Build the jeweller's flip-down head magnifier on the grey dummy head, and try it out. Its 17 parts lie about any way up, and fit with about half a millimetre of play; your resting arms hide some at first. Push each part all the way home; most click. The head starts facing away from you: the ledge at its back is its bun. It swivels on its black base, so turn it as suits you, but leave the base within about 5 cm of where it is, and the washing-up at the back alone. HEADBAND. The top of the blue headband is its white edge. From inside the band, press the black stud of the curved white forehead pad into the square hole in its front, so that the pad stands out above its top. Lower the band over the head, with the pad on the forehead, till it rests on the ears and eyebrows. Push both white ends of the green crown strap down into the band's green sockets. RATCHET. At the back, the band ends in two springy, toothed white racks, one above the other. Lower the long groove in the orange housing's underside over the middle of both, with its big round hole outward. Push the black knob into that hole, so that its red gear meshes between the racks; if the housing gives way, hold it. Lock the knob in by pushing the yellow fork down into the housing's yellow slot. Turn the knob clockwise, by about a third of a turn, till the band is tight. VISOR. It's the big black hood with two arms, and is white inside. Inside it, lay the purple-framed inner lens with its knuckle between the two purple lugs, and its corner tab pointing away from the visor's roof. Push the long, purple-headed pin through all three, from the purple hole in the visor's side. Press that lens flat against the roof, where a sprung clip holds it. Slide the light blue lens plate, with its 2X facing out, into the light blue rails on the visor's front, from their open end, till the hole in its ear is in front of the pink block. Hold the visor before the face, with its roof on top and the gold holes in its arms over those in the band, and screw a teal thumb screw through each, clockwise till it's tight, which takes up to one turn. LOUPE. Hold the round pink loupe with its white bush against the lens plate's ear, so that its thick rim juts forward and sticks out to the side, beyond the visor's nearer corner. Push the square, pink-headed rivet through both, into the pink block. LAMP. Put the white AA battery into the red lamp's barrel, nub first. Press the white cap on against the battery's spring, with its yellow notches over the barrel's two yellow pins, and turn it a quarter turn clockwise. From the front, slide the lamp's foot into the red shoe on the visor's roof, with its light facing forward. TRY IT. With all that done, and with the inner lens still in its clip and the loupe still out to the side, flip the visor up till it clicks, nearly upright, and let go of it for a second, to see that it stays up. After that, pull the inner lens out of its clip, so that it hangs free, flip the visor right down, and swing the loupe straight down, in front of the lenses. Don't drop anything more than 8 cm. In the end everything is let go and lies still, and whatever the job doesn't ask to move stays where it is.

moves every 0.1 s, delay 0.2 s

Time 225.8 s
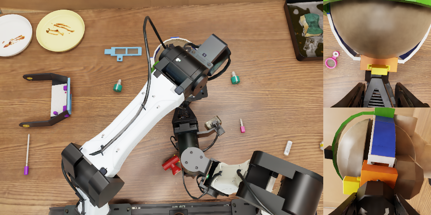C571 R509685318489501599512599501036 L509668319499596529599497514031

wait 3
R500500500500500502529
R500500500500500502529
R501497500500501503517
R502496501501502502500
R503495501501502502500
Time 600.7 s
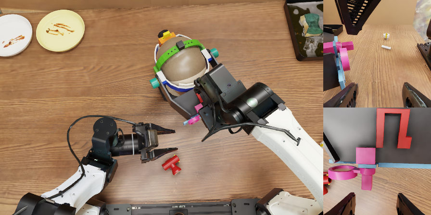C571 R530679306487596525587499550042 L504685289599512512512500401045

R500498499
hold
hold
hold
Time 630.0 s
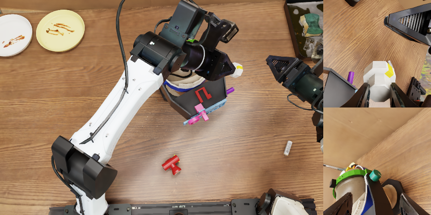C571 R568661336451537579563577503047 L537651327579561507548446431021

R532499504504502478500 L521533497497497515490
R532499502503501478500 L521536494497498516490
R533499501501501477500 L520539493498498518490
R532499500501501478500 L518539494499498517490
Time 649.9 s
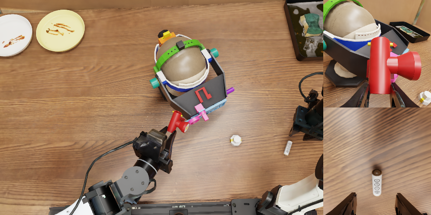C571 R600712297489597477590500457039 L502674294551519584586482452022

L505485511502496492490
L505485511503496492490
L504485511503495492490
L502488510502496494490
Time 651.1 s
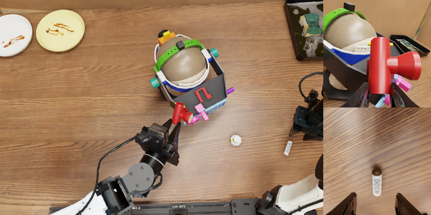C571 R600712297489597477590500457039 L505672299547511587586474456022

L500496501
L501498500
hold
hold
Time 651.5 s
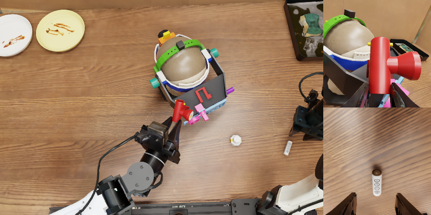C571 R600712297489597477590500457039 L505669299547509588586473457022

R496496492507500496500 L509494506499504508490
R493491485514500493500 L518488511497507515490
R488489476519500491500 L523483513497511518490
R487489474520500490500 L525483510497516518490
R487498474519500491500 L522489507495518519490
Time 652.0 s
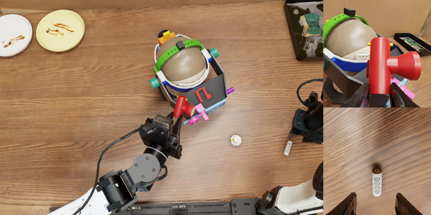C571 R599711296492598483590500457039 L506669302545516588588478458022

R488504474518500491500 L520493504494520520490
R489510476518500491500 L518494501494521518490
R490514478519499491500 L516495499493522517490
R492512484512499494500 L512499497491523515490
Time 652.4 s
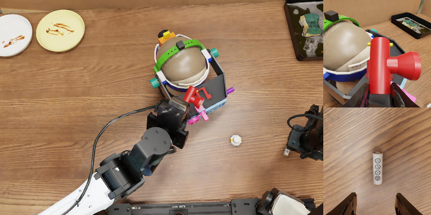C571 R595708288505599510590499457039 L510664308550535579585495448022

R495509490505499498500 L510500495490523514490
R498507496 L508502492489524511490
R498507496 L507502489488525509490
R498507495 L505503486486526506490
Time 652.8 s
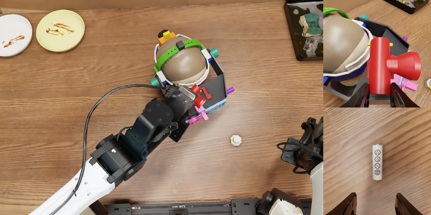C571 R593710284512596523590499457039 L510664309553555564576502435022

R498506495 L504503484485526504490
R499504497 L504503482484526500490
L503502481483526497490
L503501481482525493490
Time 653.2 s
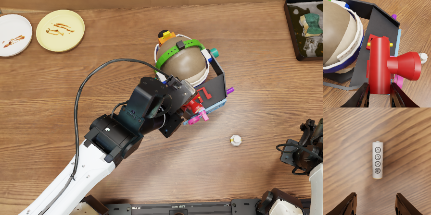C571 R593711283511597523590500457039 L508666308556569546565498424022

L503499481482524490490
L503496482482522485490
L503494483483520482490
L503492485484518478490
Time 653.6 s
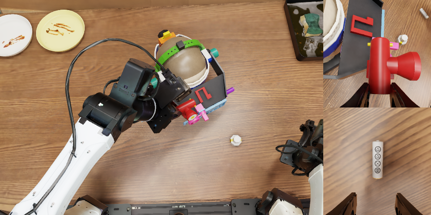C571 R593712283511597523591500458039 L505668305563576516549477416022

L503491487484516475490
L502490491486512473490
L502489494488509472490
L503489493491507476490
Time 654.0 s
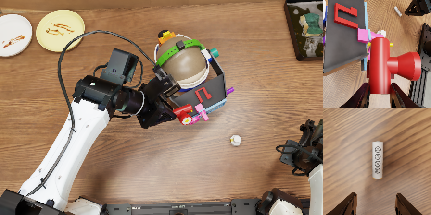C571 R593712283511597524591500458039 L502669303575566496535455418022

L503492492492506479490
L501495492492504481490
L499499493491502482490
L498502493490502482490
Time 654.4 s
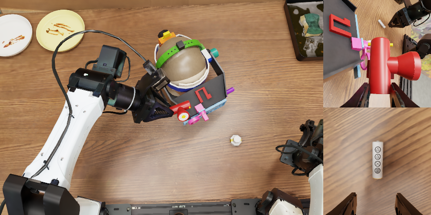C571 R593712283511597524591500458039 L501667305586550489523445420022

L500502492491502485490
L502501491493502488490
L503499490495502491490
L503499491495502493490
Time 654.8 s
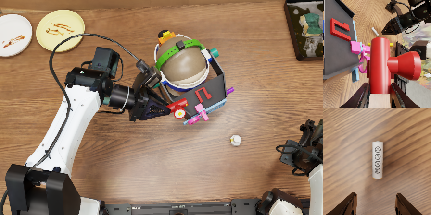C571 R593712283511597524591500458039 L499667306591540488517439422022

L502500491495502494490
L502501492495502494490
L502501493496501495490
L501501496497501497490
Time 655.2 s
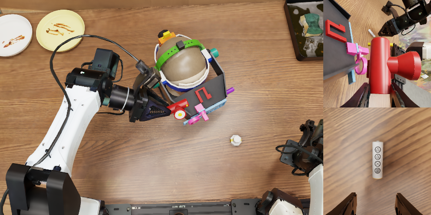C571 R593712283511597524591500458039 L500667305592538487514438423022

L501499498
hold
hold
hold
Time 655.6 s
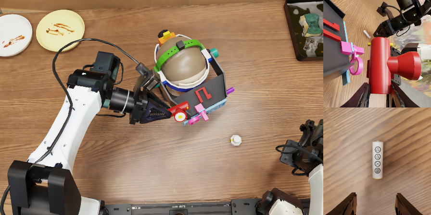C571 R593712283511597524591500458039 L500667304593533484511435425022

hold
R501509503
R503516505
R502520504
R500519501497501501500
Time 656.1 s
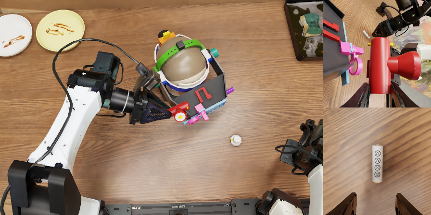C571 R594713285512596525591500458039 L500667304593533484510435425022

R500516501
R500513501
R501511500
R500510500
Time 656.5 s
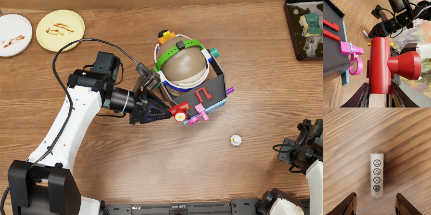C571 R594718286512596525590500457039 L500667303593533484510435425022

R500510501
R500510501
R500508500
R499506498
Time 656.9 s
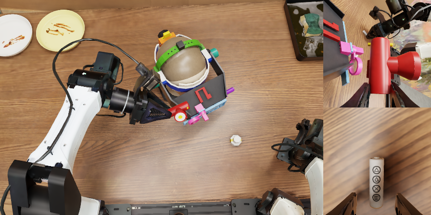C571 R595721287512596525590500457039 L500667304593533484510435425022

R499503498
R499502498
R499502499
R499502499
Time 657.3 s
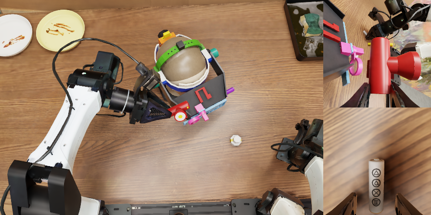C571 R595722287512596525590500457039 L500667304593533484510435425022

R499502499
hold
hold
hold
hold
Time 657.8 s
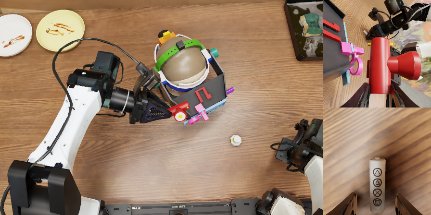C571 R595723287511596524590500457039 L500667304593533484511435425022

R501500500500500500462
R501500500500500500462
R501500500500500500487
R501500500500500500488
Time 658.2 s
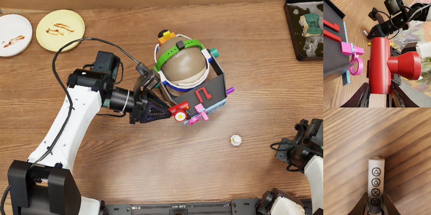C571 R595723287512597523590500456014 L500667304593533484511435425022

R500500500500500500488
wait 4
R500485503501497499490
R499470506502495499490
R500465510504494498490
R502464525510487494490
R499469528511481493490
